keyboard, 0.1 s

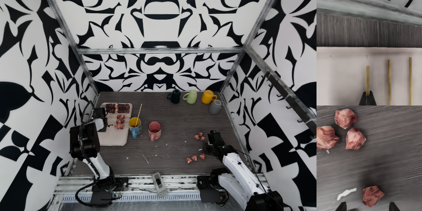R 337 863 323, 8 91 40, 98 -1 -17, 52. L -416 884 504, -40 83 38, 2 -41 91, 3. Camera 909, 1 78 62, 100 -1 0

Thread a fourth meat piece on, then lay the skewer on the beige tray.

R> x1 L> x3
